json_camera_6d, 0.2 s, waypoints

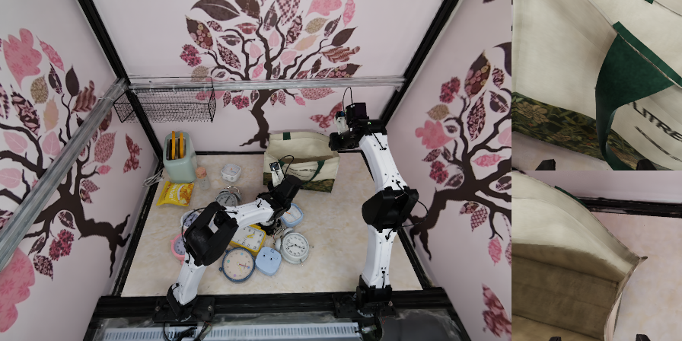R 335 -108 906, -4 8 100, 99 -9 5, 45. L 110 34 917, 9 -46 88, 94 -26 -23, 49. Camera 891, -1 -64 -77
{"right": {"position": [0.335, -0.108, 0.906], "rotation": [-0.092, -0.993, 0.077, 0.995, -0.088, 0.050], "gripper": 0.045}, "left": {"position": [0.110, 0.034, 0.917], "rotation": [-0.336, -0.849, -0.407, 0.938, -0.260, -0.231], "gripper": 0.049}}

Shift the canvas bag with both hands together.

{"right": {"position": [0.339, -0.105, 0.911], "rotation": [-0.094, -0.991, 0.092, 0.995, -0.090, 0.039], "gripper": 0.044}, "left": {"position": [0.110, 0.035, 0.921], "rotation": [-0.331, -0.850, -0.410, 0.941, -0.266, -0.208], "gripper": 0.048}}
